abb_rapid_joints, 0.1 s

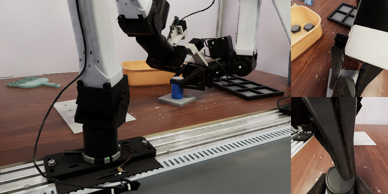R joints 31 118 27 76 -63 -13, 220 3 57, -8 98 -16, 100 8 0, 39. L joints -48 78 33 8 11 10, 224 6 96, 38 -71 -60, -89 -46 -2, 0. Camera -429 419 266, 86 -41 -32, -43 -90 0
T_ROB_R: MoveAbsJ [31.2,118.5,27.0,75.8,-62.6,-12.8], vmax, fine, tool0;
T_ROB_R: g_MoveTo 39.0;
T_ROB_L: MoveAbsJ [-47.7,78.4,33.5,8.0,10.8,10.1], vmax, fine, tool0;
T_ROB_L: g_MoveTo 0.0;

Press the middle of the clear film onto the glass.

T_ROB_R: g_MoveTo 33.7;
T_ROB_L: MoveAbsJ [-48.0,80.7,34.3,8.4,10.6,8.9], vmax, fine, tool0;
